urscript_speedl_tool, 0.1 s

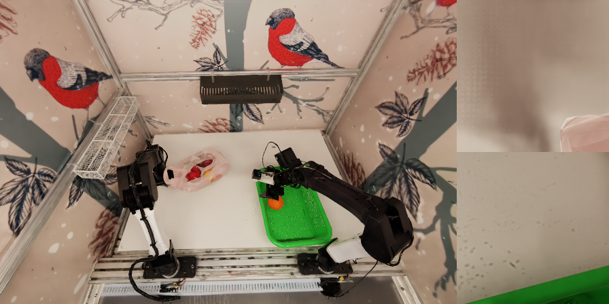R 141 728 391, -54 83 17, 13 -12 98, 83. L -331 856 478, 1 100 0, 95 -1 32, 6. Camera 880, -1 78 63, 100 2 0

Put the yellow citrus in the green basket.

speedl(in_tool([0.115, 0.028, 0.088, -0.10, -0.08, 0.30]), a=5) # right
rq_move(21) # right
speedl(in_tool([0.000, 0.000, 0.000, 0.00, 0.00, 0.00]), a=5) # left
rq_move(255) # left
